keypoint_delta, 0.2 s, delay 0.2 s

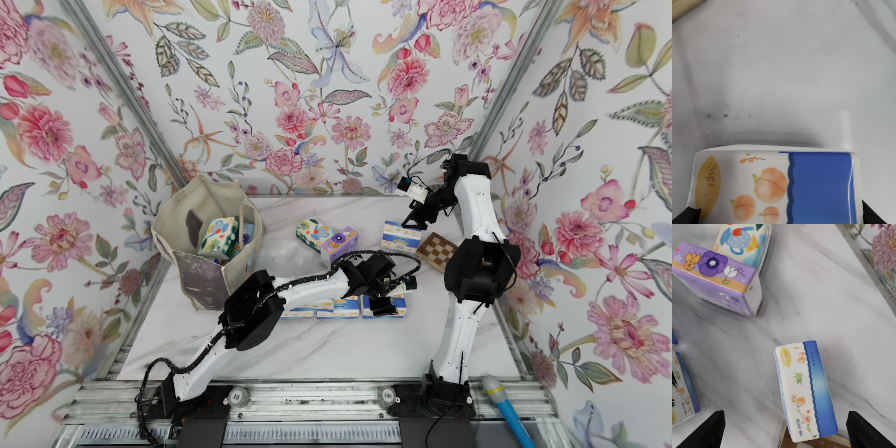R 232 596 527, -50 83 24, 44 0 90, 87. L 175 755 315, 63 78 1, 2 0 -100, 78. Camera 793, 0 77 64, 100 0 0

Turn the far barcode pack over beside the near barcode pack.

R500500500502500504498500496 L500497498499500504500501491
